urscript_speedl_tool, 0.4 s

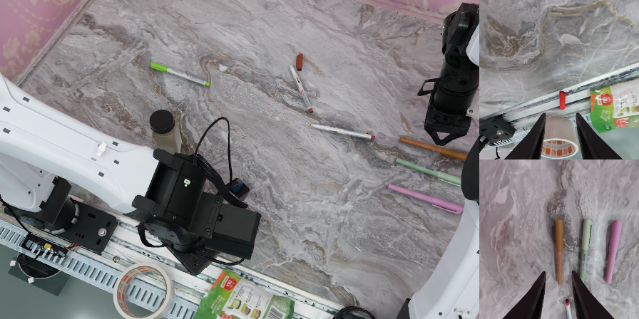R 378 641 367, 24 96 -12, -37 -2 -93, 36. L -75 647 152, -1 100 0, 71 1 -70, 41. Camera 703, 0 90 44, 100 0 0

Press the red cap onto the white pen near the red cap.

speedl(in_tool([-0.040, 0.009, -0.035, 0.03, -0.07, -1.02]), a=5) # right
rq_move(152) # right
speedl(in_tool([-0.001, 0.010, 0.089, 0.00, 0.00, 0.00]), a=5) # left
rq_move(139) # left
